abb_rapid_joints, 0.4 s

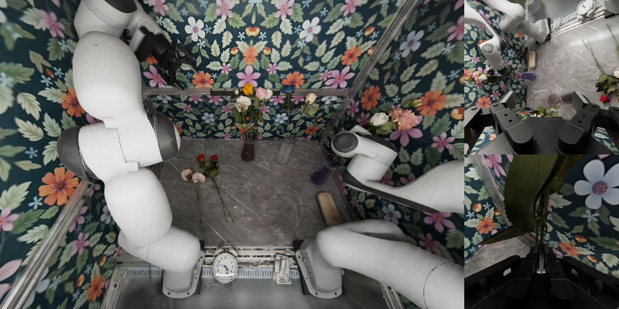R joints 10 -36 -25 -162 -86 140 60, 411 -477 301, 46 -59 -67, -81 -58 -4, 7. L joints -19 14 40 -67 -50 50 142, 492 240 604, -31 -64 -70, 0 74 -68, 85. Camera -91 84 916, 61 0 -79, 0 -100 0
T_ROB_R: MoveAbsJ [9.6,-35.8,-25.4,-162.2,-86.1,140.5,60.2], vmax, fine, tool0;
T_ROB_R: g_MoveTo 6.7;
T_ROB_L: MoveAbsJ [-18.7,13.5,40.3,-67.2,-50.5,50.4,141.5], vmax, fine, tool0;
T_ROB_L: g_MoveTo 85.0;

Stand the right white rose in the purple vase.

T_ROB_R: MoveAbsJ [9.8,-33.4,-26.7,-161.6,-88.2,144.0,63.0], vmax, fine, tool0;
T_ROB_R: g_MoveTo 22.2;
